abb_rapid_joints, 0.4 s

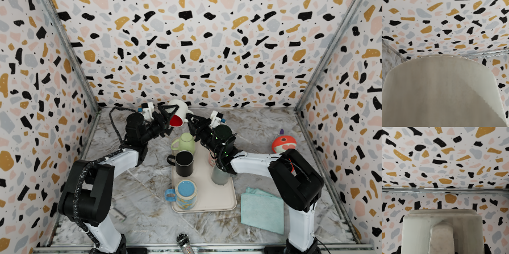R joints 38 114 67 53 0 92, 452 58 259, 78 62 10, 6 9 -99, 14. L joints -12 98 55 42 34 -81, 460 114 265, 70 -72 -1, -9 -11 99, 85. Camera -120 64 882, 64 -2 -77, -1 -100 1
T_ROB_R: MoveAbsJ [38.4,114.5,67.0,53.3,0.2,91.7], vmax, fine, tool0;
T_ROB_R: g_MoveTo 13.7;
T_ROB_L: MoveAbsJ [-11.7,98.3,54.6,42.4,34.3,-81.1], vmax, fine, tool0;
T_ROB_L: g_MoveTo 84.6;

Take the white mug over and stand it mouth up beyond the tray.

T_ROB_R: MoveAbsJ [38.4,114.5,67.0,53.1,0.1,91.7], vmax, fine, tool0;
T_ROB_R: g_MoveTo 48.7;
T_ROB_L: MoveAbsJ [-11.8,98.2,54.3,43.1,34.1,-81.0], vmax, fine, tool0;
T_ROB_L: g_MoveTo 43.1;
